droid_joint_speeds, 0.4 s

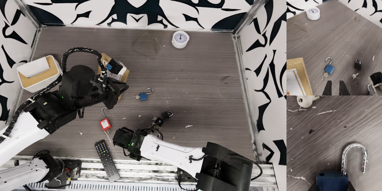R joints 70 99 55 -50 14 106, 126 -71 16, 20 -14 -97, -59 -81 0, 38. L joints -40 75 63 -20 10 -2, 287 20 245, 49 -66 -56, -74 -66 14, 13. Camera 66 -47 777, 34 0 -94, 3 -100 1

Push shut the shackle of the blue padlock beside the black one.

[-0.01, -0.18, 0.21, -0.38, 0.00, -0.02, 1.00, 0.00, 0.00, 0.00, 0.00, 0.00, 0.00, 0.88]
